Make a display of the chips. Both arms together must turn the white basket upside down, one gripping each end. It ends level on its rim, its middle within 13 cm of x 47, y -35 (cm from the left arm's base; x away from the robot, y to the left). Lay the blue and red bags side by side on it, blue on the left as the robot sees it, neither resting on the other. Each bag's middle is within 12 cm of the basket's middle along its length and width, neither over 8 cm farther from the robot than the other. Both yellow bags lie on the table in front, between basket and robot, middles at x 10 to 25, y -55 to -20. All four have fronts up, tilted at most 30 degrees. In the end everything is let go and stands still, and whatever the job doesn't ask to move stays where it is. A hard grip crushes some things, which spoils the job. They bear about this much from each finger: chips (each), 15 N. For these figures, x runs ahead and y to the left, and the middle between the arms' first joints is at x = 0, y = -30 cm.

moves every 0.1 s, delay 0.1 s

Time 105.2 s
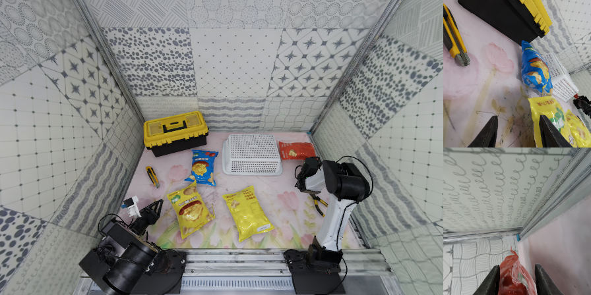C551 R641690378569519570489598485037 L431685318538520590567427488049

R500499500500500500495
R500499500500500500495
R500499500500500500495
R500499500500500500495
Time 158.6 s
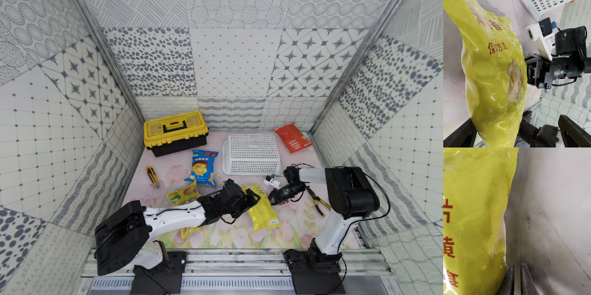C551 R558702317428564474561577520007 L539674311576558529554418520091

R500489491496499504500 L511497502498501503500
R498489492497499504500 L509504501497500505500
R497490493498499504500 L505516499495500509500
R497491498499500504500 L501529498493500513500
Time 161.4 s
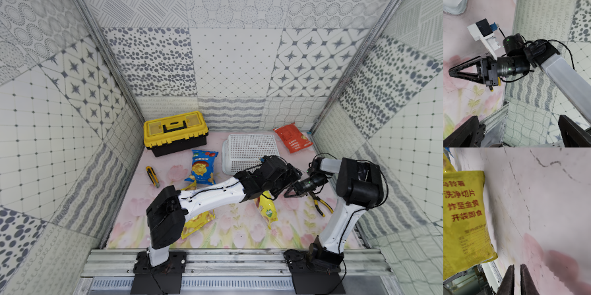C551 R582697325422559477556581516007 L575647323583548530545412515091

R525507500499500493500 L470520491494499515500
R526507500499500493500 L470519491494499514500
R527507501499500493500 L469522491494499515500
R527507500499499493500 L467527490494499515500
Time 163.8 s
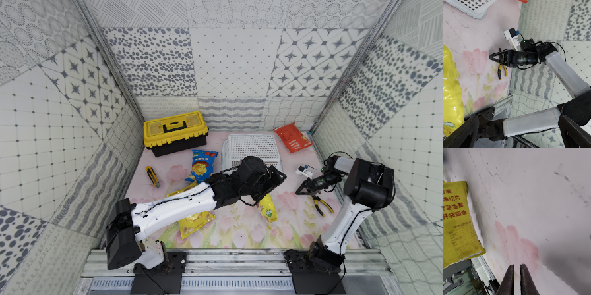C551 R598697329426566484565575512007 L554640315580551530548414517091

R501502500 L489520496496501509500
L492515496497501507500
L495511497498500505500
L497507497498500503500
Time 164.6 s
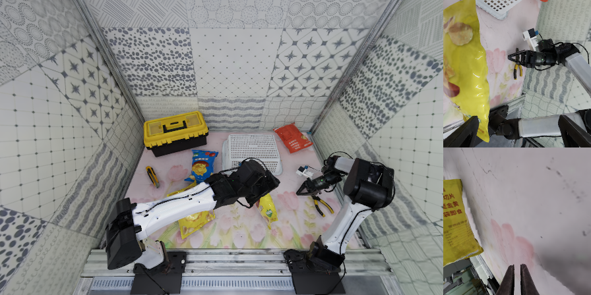C551 R599698329428567483566574511007 L550646314575560528557420520091

hold
R491500497500498502500 L494504498
R483501494500497503500 L486509495
R476501491500496503500 L483512494
R470500489500495504500 L484505495501500496500
R471497492501496504500 L492500500503500494500
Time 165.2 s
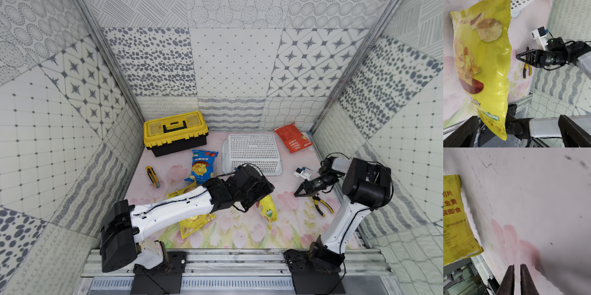C551 R594700326427565478564576512007 L545654311572564526560424522091

R473495495502497504500 L497502502503500494500
R475493496503498503500 L502507503503501495500
R475492495503498503500 L504511503503501495500
R474491495503498503500 L505510503503501495500
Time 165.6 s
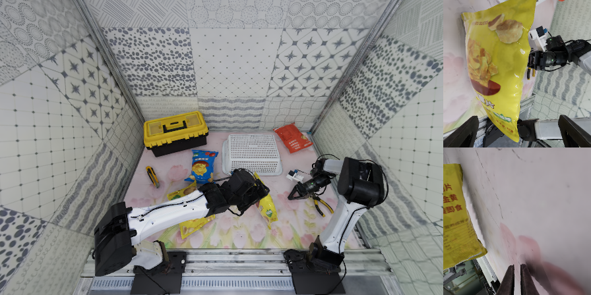C551 R587701323427563474562578513007 L542659311572564527560423522091

R473491495503498503500 L506510503502501495500
R472492495503498503500 L510506505502501495500
R473492494503499503500 L513506507502501496500
R476492496503500503500 L519506509502501497500
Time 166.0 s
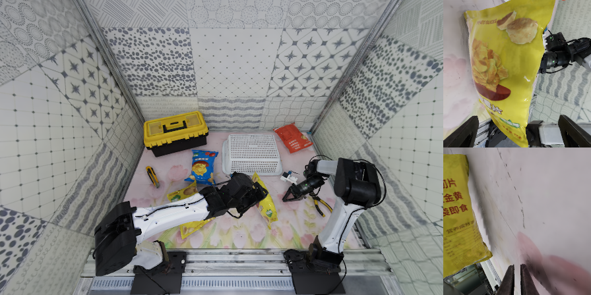C551 R579701321427561470559579516007 L543663311574562527558422521091

R480492497503500503500 L522506510501501497500
R486492500503501502500 L525501510501501497500
R490493501503501502500 L527493511502501496500
R494492501503501501500 L528486511503500494500
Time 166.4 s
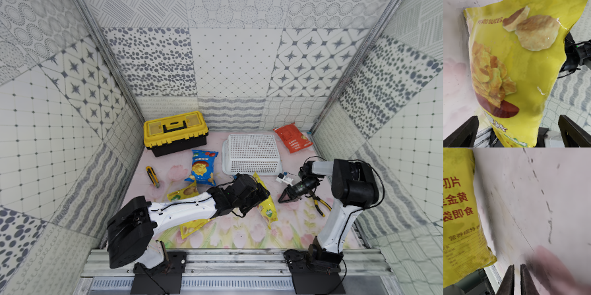C551 R574700319426560469558580516007 L547669313572564526560423522091

R495492501503501501500 L526487511503500494500
R496492500503501501500 L525490510502500496500
R496492500503501502500 L525492509502500496500
R496494500 L524491508502500496500
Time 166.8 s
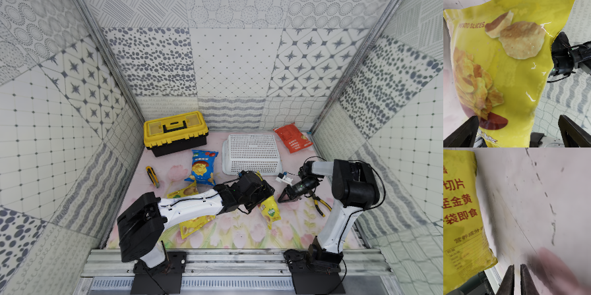C551 R574700319426561470558579517007 L552668316573562527559422521091

R497496501 L522492507501500497500
R498499500 L518492505501500497500
L518492505501500497500
L516495504
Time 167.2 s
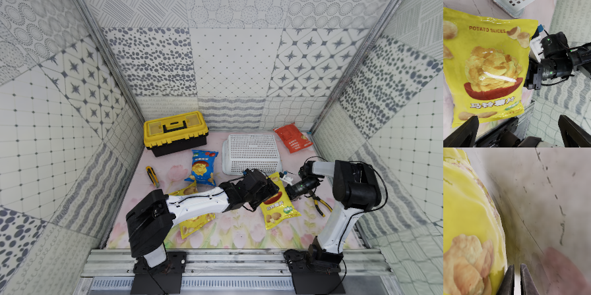C551 R573699320425560472558580518007 L557667317574561527558421521091

L516496504
L516496504
L516495504
L516495505
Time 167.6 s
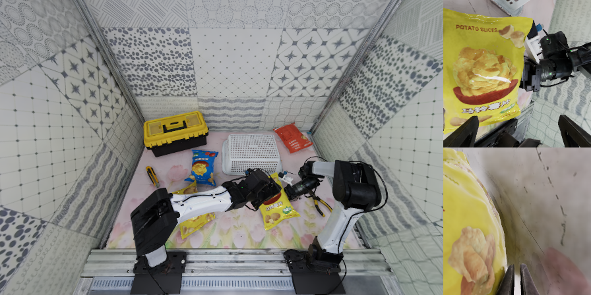C551 R573699320425560472557580518007 L560668318574561527558421520091

L513496504
L510496503
L509496502
L508495502
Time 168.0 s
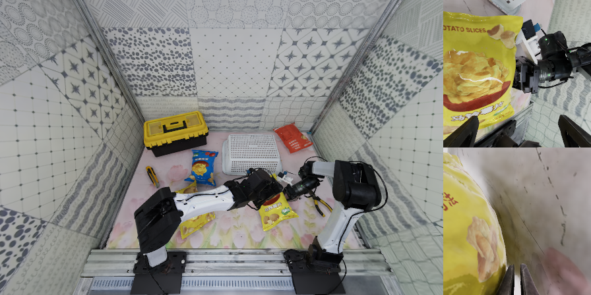C551 R573699320425560472557580518007 L561668319575561527558421520091

L508495502
L508495501
L507496501
L504497501
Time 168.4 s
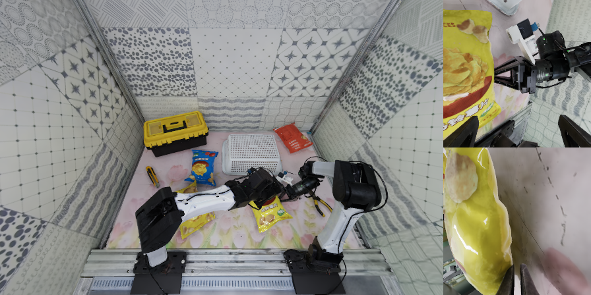C551 R573699320425560472557580518007 L562667319575560527557420520091

L502499502
hold
hold
hold
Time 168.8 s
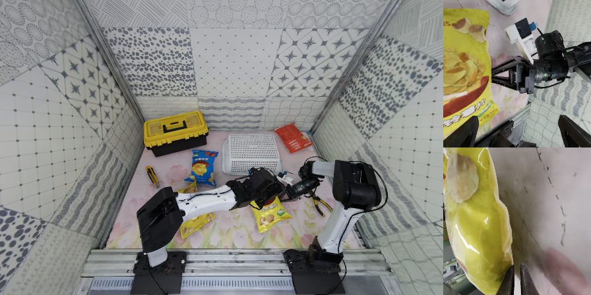C551 R573699320425560472557580518007 L563667319575560527557420520091

hold
R508491502 L488488499
R516483504 L475477497501500500500
R523480511501499497500 L462476501504501503500
R528480516502499494500 L451478506507503507500
R529483516502498491500 L447488513509504510500
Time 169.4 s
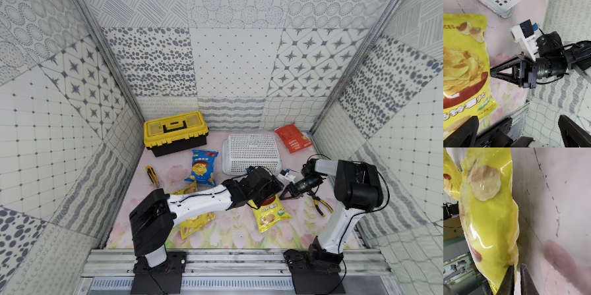C551 R577694324425561474558579520007 L557659320576558530556419518091

R521489508499498493500 L458502508506504511500
R520495509500498491500 L459511503506506513500
R520499511500499489500 L457512502507508515500
R523501518502500486500 L449509506509509515500
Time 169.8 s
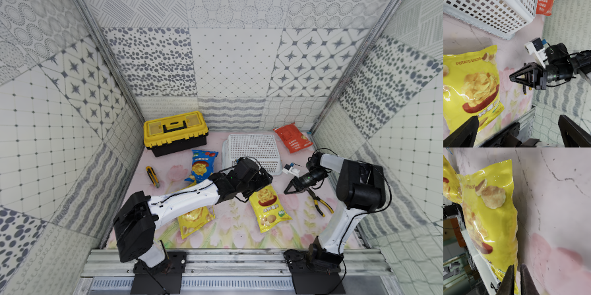C551 R582691328430567475562574524007 L546659325570563533564424510091

R519502514501501488500 L459504505507507511500
R519504517501502487500 L459504502507509512500
R520506520502503486500 L458508499507511513500
R522506528504503485500 L452510499507511515500
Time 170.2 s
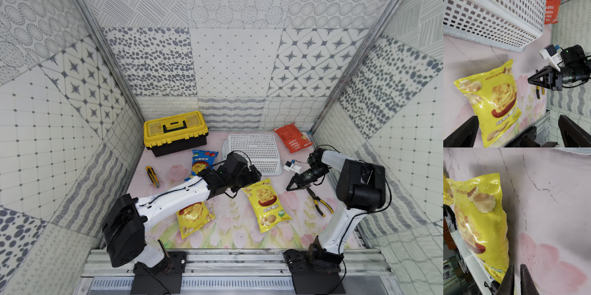C551 R585691332435573477568569526007 L536658330565566537570429503091

R523507531506505484500 L446510501507511516500
R522508532506505484500 L447510499508512517500
R521510532505506484500 L449511495507514517500
R520508535506506484500 L448513492506515517500
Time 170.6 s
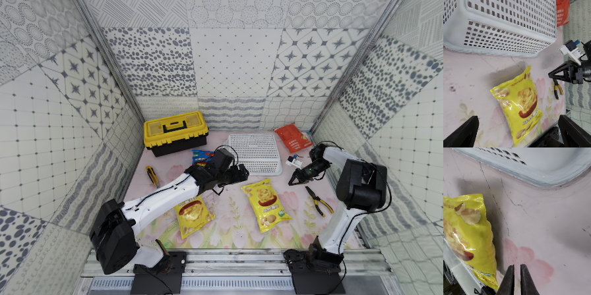C551 R590691339444581484576558529007 L522659335558571539579439492091

R519508537507507484500 L448513490505515517500
R518509536506507485500 L449513489504515517500
R518509537507508485500 L450513485504516517500
R518508539507508485500 L450514483503517516500
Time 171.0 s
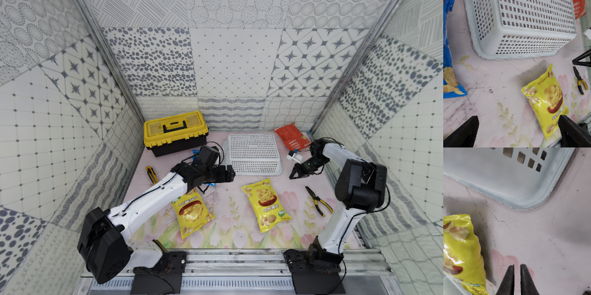C551 R594690348454589493584546530007 L507660337550576540586453481091

R518508539508509486500 L452515481502516516500
R518506541508510487500 L452514479501517516500
R518505542509510487500 L453514476501518515500
R517504542509510488500 L455514474500518514500
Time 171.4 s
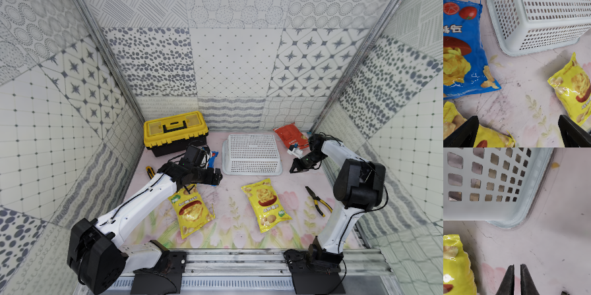C551 R596689357463593503589534528007 L492662336542581540590468469091

R516503543510511488500 L456514470499519514500
R515501544511512488500 L458514468498520514500
R515501543511511489500 L460514468498520513500
R515499546512512489500 L461515464497521512500
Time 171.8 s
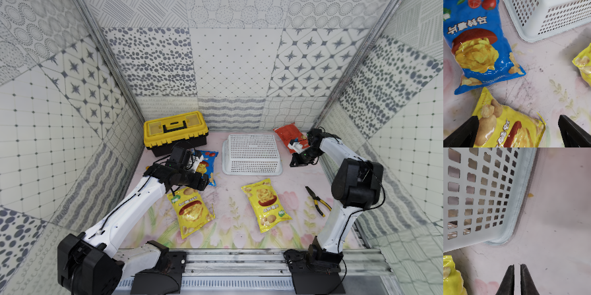C551 R598688366472595512594524525007 L478664333535586537589482457091

R516497548513513490500 L462515461496522512500
R515497546512513491500 L468515461496520510500
R514495547514513491500 L470515458495521509500
R514493549515514491500 L471516455495523508500
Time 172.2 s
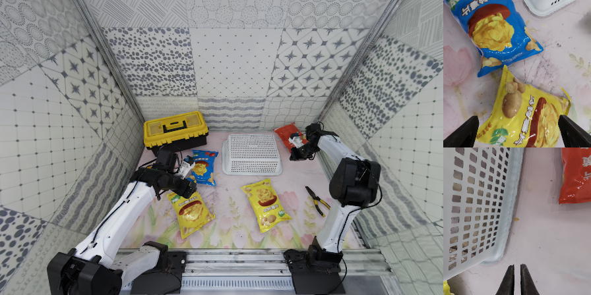C551 R600685375480595524597515520007 L465667327529590533583494445091

R513494545514513492500 L476514458494520506500
R513493549515514493500 L479515454494522505500
R513492552517515493500 L481516451493524505500
R513494547515513494500 L486515455493520503500
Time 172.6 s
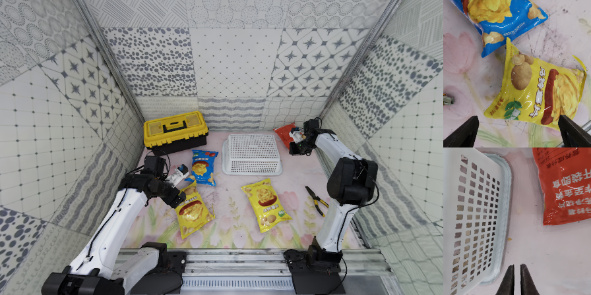C551 R601682384487593535599508513007 L455669319525593528574501433091

R512499545515512495500 L491515456494520502495
R512504542514512496500 L495516458494520500495
R512507541513511496500 L496516459494518499500
R510507538512510496500 L498514463494516498500
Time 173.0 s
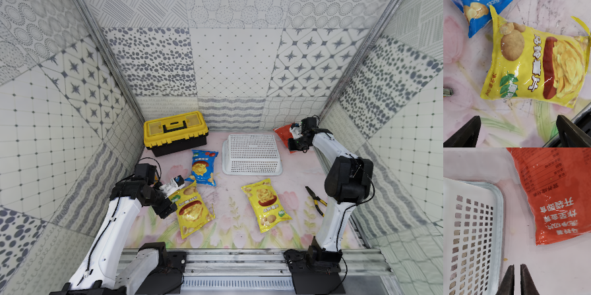C551 R602682392493589544600504507007 L449673311522595523563504422086

R509509531510508497500 L503515470495513497500
R509507527508507497500 L506516474495510496500
R510507523507506497500 L508516478495507495500
R509510520506506498500 L508514481495505495500
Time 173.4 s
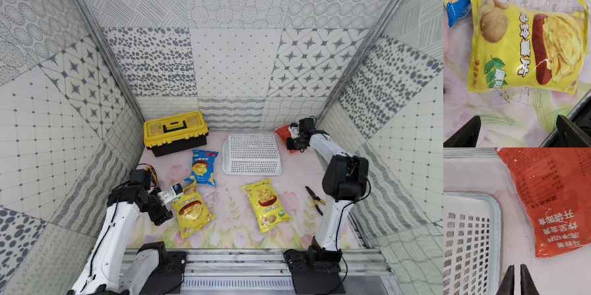C551 R602684396495588548600503504007 L447676305522596519555504416086

R509511519505506498500 L508513483496504495500
R508512518505505498500 L508513484497504495500
R508514516504505498500 L507513485497504495500
R508513515504505498500 L507510487498503495500
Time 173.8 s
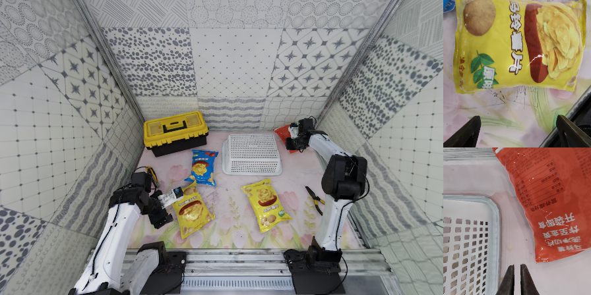C551 R602685398495587549600503504007 L447679303522596516552502415086

R508512514504505498500 L508507488498502495500
R508511513504505498500 L509505488498502494500
R508511513503505498500 L509505488497502494500
R508511513503505498500 L509505488497501494500
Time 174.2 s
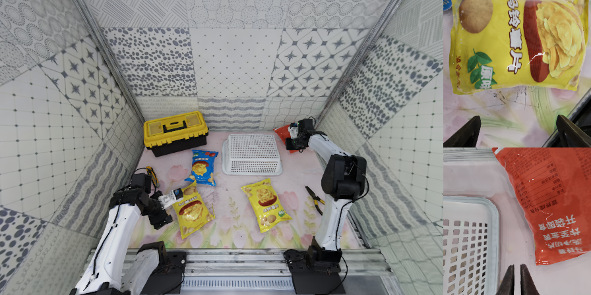C551 R602686398495587550600503504007 L447680303522596517551503414086

R508510513503505498500 L509505487497501494500
R507508511503504498500 L508504489497501495500
R505501509503503498500 L505501492498501497500
R504495508504502499500 L504501495
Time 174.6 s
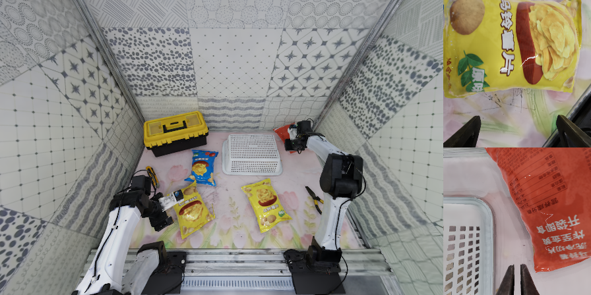C551 R603690400498587549600502501007 L448681302526595516551501414086

R502494505503501500500 L502501496
R501496503 L501501497
R500498501
R500498500
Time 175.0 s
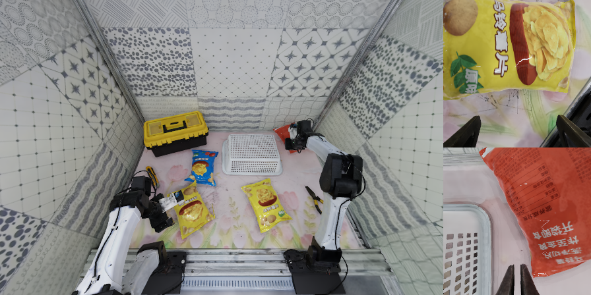C551 R604689401499585552600501499007 L449681301527595515550499413086

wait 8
L499513501
L499526501
L499532502
L499530508
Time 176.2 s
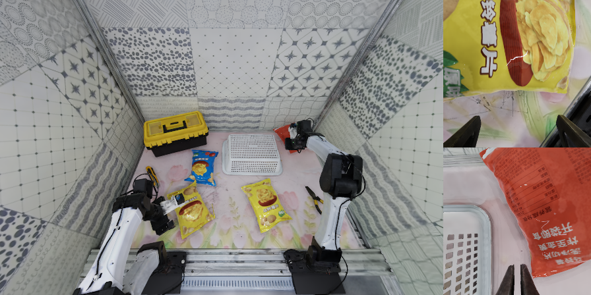C551 R604689401499585552600501499007 L449688298528595511550495414086

L498522513504501501500
L498518514505501501500
L500514513504500501500
L502511512504500501500
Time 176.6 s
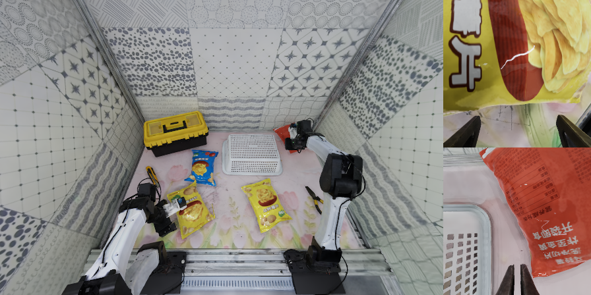C551 R604689401499585552600501499007 L449694299528595511550495414086

L506506515504507501500
L508503518503512501500
L509500519503516501500
L509497522504518501500
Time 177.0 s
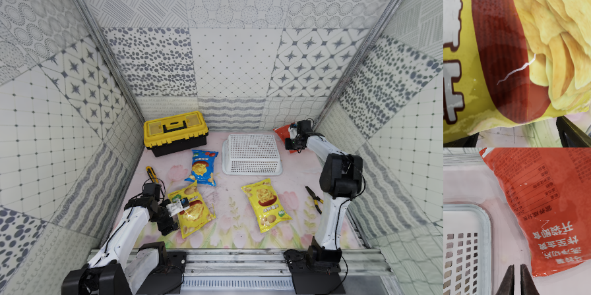C551 R604689401499586552600501499007 L452698300529595508544495410086

L508494525505518500500
L509493525506519500500
L509494522505518500500
L511495520505518499500
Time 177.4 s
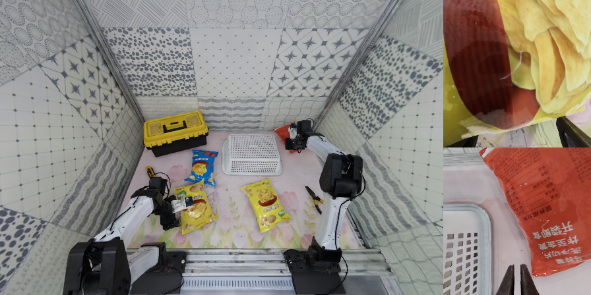C551 R604689401499586552600501499007 L455698304530595503528494404086

L512495519504518499500
L512495519504518499500
L517495521504522499500
L521496522504525498500
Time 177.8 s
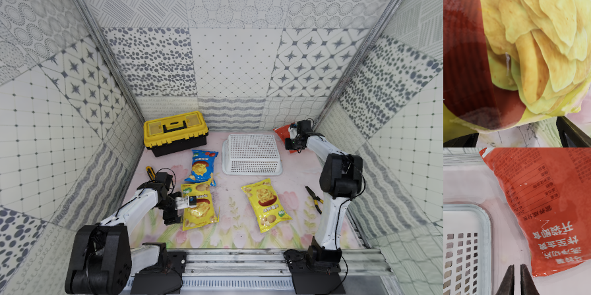C551 R604689401499586552600501499007 L458698307530595499511495401086

L525496519503523498500
L526496515503519498500
L527496508503512498500
L527497505502506498500
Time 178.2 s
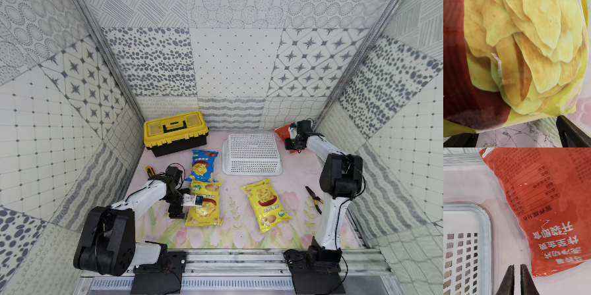C551 R604689401499586552600501499007 L465697311529595493489496401086

L527497502502502498500
L527497502
L527497500
L527497499501497499500
